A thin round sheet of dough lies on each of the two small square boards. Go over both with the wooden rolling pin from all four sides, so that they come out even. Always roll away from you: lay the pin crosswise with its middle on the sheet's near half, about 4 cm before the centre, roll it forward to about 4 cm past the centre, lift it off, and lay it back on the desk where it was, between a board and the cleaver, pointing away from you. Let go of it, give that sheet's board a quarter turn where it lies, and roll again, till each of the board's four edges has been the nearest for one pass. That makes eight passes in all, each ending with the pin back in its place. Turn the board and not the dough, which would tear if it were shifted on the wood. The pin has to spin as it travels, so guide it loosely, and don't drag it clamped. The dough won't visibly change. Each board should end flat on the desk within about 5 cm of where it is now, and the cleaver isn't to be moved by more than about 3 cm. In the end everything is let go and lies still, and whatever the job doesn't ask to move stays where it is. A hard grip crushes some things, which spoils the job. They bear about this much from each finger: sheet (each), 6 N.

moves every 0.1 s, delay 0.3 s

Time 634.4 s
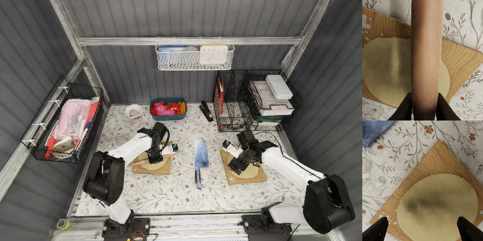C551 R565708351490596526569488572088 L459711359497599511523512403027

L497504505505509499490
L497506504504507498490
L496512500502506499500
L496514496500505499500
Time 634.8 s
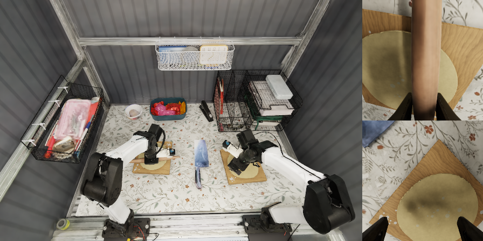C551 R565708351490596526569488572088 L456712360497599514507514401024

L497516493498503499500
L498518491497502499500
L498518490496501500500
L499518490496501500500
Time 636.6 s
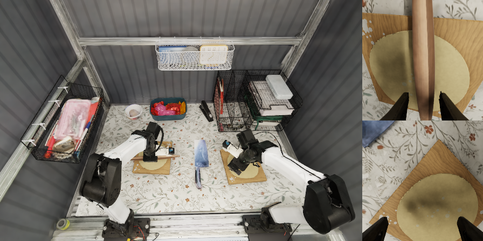C551 R565708351490596526569488572088 L455711364498598518500518402040

L501505501498499498500
L501508502496499498500
L501510503495499499500
L501510502494499499500
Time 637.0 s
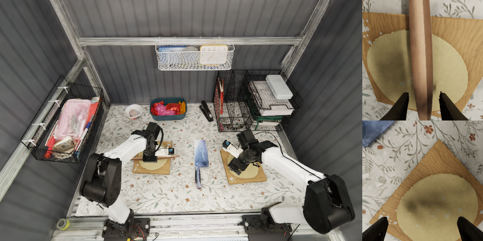C551 R565708351490596526569488572088 L455711363498599517500517401040

L501506500496500499500
L501506500495499499500
L501506500495499499500
L501506500496499499500
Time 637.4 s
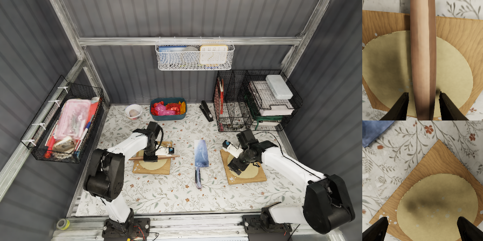C551 R565708351490596526569488572088 L455715364499599512501512401040

L500504498497500499500
L500502497
L501501497
L501501498
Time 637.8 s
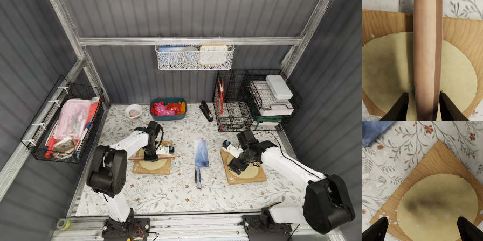C551 R565708351490596526569488572088 L455716365499600509502509400040

L501501498
hold
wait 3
L500500500500500500480
L500500500500500500480
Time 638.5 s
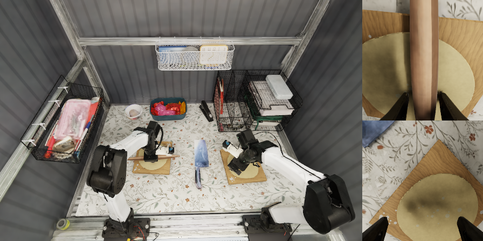C551 R565708351490596526569488572088 L456716364500600507502507400040

L500500500500500500488
L500500500500500500493
L500500500500500500493
L500500500500500500493
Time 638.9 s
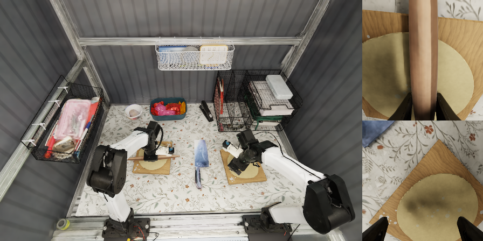C551 R565708351490596526569488572088 L456716364500600507502507400027

L500498500
L500496500
L500492500
L500487501
L500483501
L500480499502500500490
L499482495504500500490
L499482492507501500490
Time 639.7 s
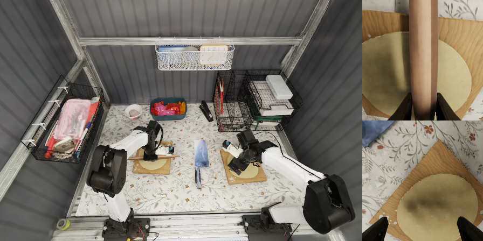C551 R565708351490596526569488572088 L455715364500600506502506400027

L499488490509501500490
L498496488509501501490
L499501493508501501490
L499503499508500501490
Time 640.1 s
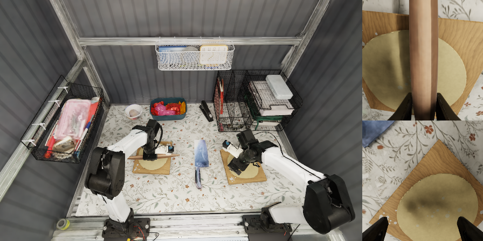C551 R565708351490596526569488572088 L455712363501600508502508400027

L499502504508500501490
L499501504508500501490
L499501503507500501490
L500501503507500501490
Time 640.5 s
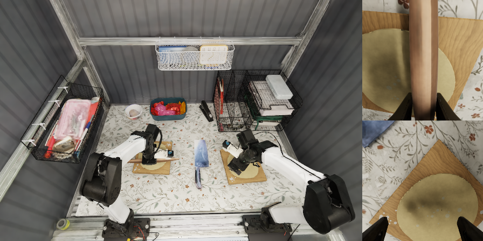C551 R565708351490596526569488572088 L455714359501599510501510401027

L500500504506500501490
L500498504506499501490
L500498504505499501490
L500498504505499501490
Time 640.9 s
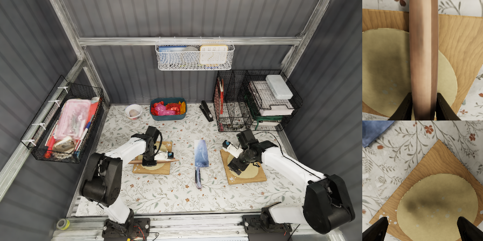C551 R565708351490596526569488572088 L455716359500599512501512401027

L500498504505500501490
L500498504505500500490
L500498504505499500490
L500498504504499500490
L500498504503499501490
L500498504
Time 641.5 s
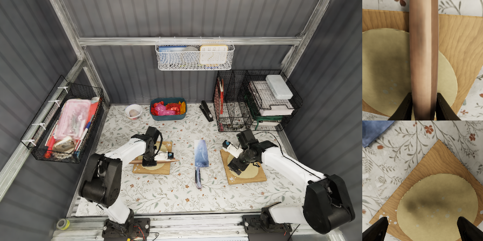C551 R565708351490596526569488572088 L455716359500599514500514401027

L500498504
L500498504
L501498504
hold
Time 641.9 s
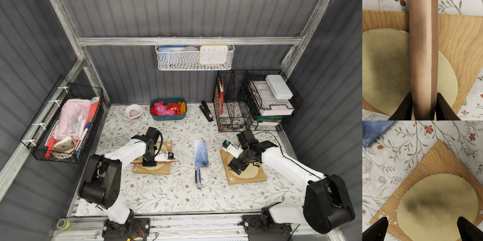C551 R565708351490596526569488572088 L455716359499599515500515401027

L499499496
L498500495
L498500495
L499500495
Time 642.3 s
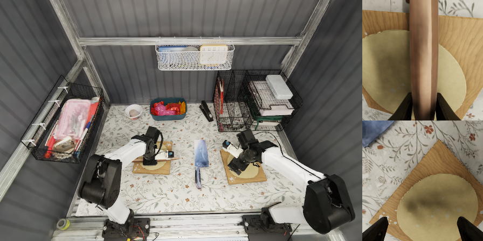C551 R565708351490596526569488572088 L455716361500598519501519402027

L500499496
L500499498
hold
hold
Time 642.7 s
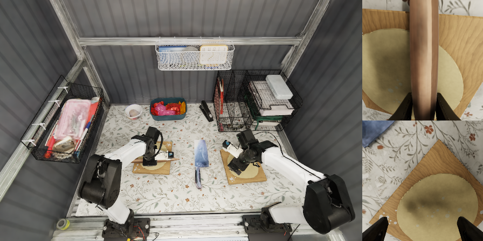C551 R565708351490596526569488572088 L455716360499599517501517401027

L501498502
L501498502
L501498502
L501498502
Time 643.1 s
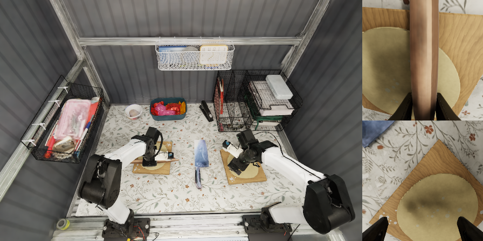C551 R565708351490596526569488572088 L455716359499599516501516401027

L501498502501501499514
L501499502501501499508
L501499501501501499505
hold
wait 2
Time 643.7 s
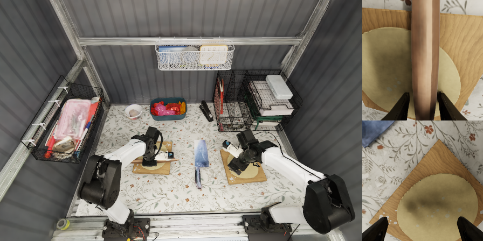C551 R565708351490596526569488572088 L455716360499599517501517401036

hold
L500502505
L500502509
L499502521
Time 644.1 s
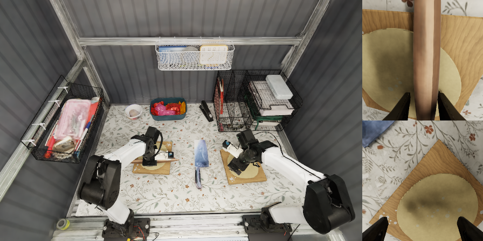C551 R565708351490596526569488572088 L455715360500598517501517402035

L498503531
L496507524
L496508521497499501500
L496508516496500501500
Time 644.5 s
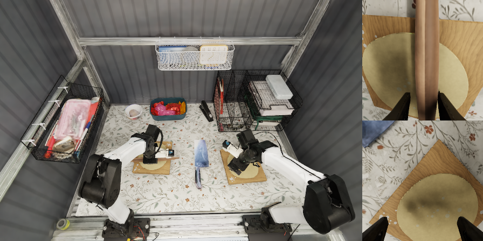C551 R565708351490596526569488572088 L456714364501598519500519402035

L497508519496500501500
L496509513496500501500
L496509510496500502500
L496510507496499502500
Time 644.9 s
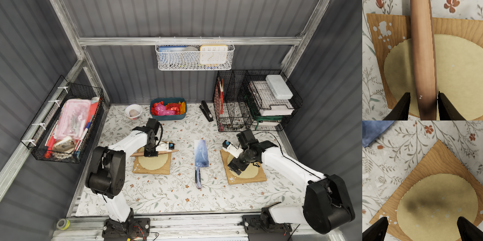C551 R565708351490596526569488572088 L456713373501598520500520402035

L496510507496499501500
L495510506496499501500
L495510507496499501500
L495510505496499502500
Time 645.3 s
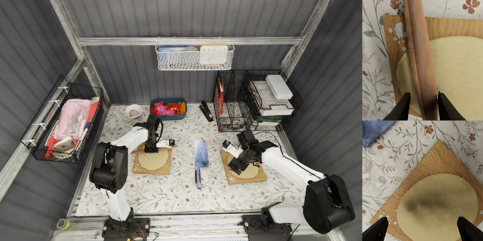C551 R565708351490596526569488572088 L456713378501598520500520402035

L495511505496499502500
L495511504496499502500
L495511503496499502500
L495511501497499502500
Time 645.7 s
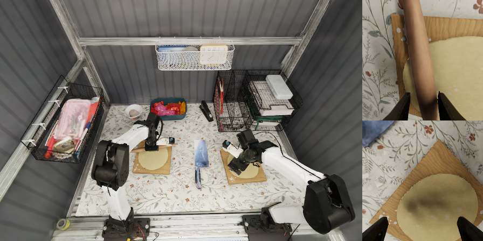C551 R565708351490596526569488572088 L456713380501598520500520402035

L494511499497499502500
L494511498497499502500
L494511498497499501500
L494511498497499501500
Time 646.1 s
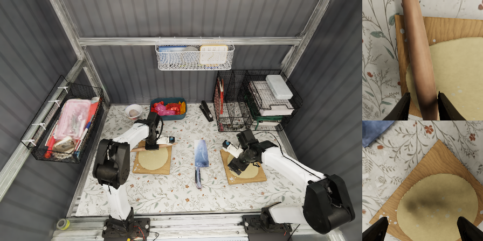C551 R565708351490596526569488572088 L456713381501598520500520402035

L495510498497499501500
L497508498497500501500
L499504498
hold
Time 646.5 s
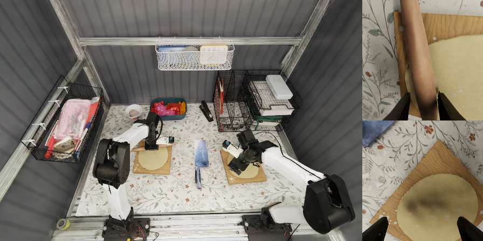C551 R565708351490596526569488572088 L455714381501598519501519402035

hold
hold
L500499499500500501484
L500500499500500501484
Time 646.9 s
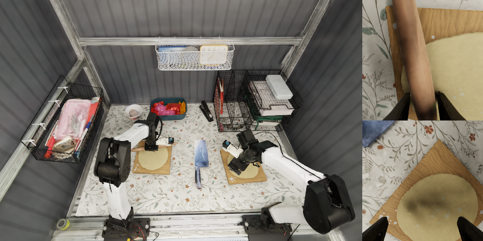C551 R565708351490596526569488572088 L455716381500599517500517401035

L500499500500500501490
L500499500500500500491
L500499500500500500491
L500496500
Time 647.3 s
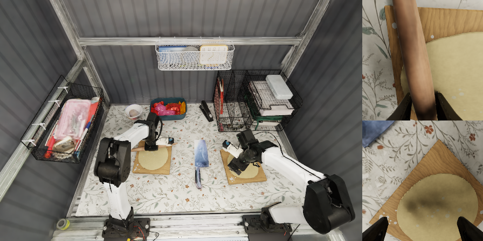C551 R565708351490596526569488572088 L455716381500599517500517401030

L500493500
L503485498500497500490
L507477499500493499490
L515475497500486498490
L521476493500479497490
L526483488499474497490
L526488486498471497490
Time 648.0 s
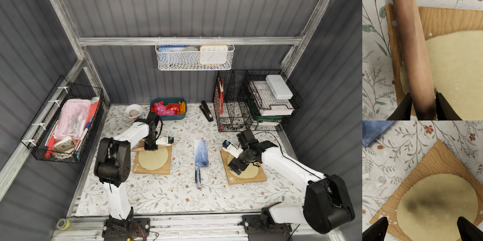C551 R565708351490596526569488572088 L455713380499599515503515401030

L525491488499468497490
L524493489499467496490
L523496489498466496490
L524498489498466497490
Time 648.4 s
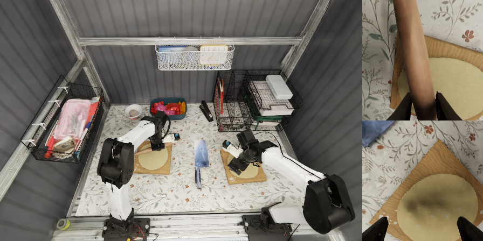C551 R565708351490596526569488572088 L463710377498599513523513403030

L525499489498466497490
L525499489498466497490
L525498489498466497490
L524498490497466497490
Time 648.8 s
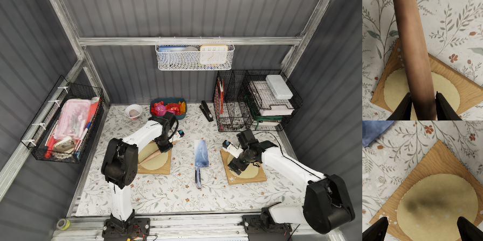C551 R565708351490596526569488572088 L471708373497599510549510414029

L525498489497466497490
L526499488497466497490
L526499486497467496490
L526499486497467496490
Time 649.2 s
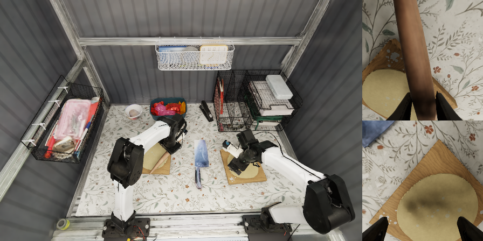C551 R565708351490596526569488572088 L479708369497600507572508431029

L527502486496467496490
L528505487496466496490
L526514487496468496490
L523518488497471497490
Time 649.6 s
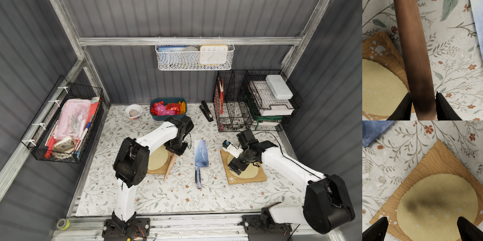C551 R565708351490596526569488572088 L487708365497600504589505454029

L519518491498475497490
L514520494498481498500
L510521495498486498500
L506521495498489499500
